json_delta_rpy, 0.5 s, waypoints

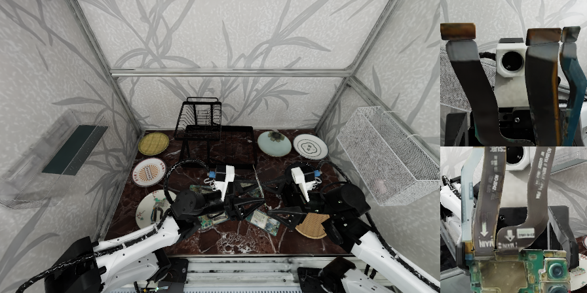R 158 -42 338, 0 99 11, 94 4 -33, 94. L 164 -12 359, 14 -93 34, -95 -3 31, 60. Camera -42 80 795, 64 4 -77, 6 -100 0

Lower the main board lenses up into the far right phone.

{"right": {"position": {"x": 0.4, "y": 3.0, "z": -1.0}, "rotation": {"roll": 0.1, "pitch": -0.6, "yaw": -0.3}, "grip": 0.56}, "left": {"position": {"x": 0.4, "y": 0.1, "z": -0.2}, "grip": 0.56}}
